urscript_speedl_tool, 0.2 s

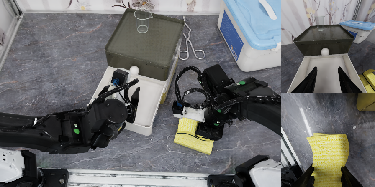R 176 704 304, -19 98 7, 30 -1 95, 52. L -42 592 379, 35 27 90, 93 5 -37, 52. Camera 773, -1 85 52, 100 1 0

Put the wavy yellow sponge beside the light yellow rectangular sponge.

speedl(in_tool([-0.032, -0.019, 0.055, -0.03, 0.05, -0.03]), a=5) # right
rq_move(123) # right
speedl(in_tool([-0.003, -0.003, 0.019, 0.00, 0.01, -0.01]), a=5) # left
rq_move(114) # left
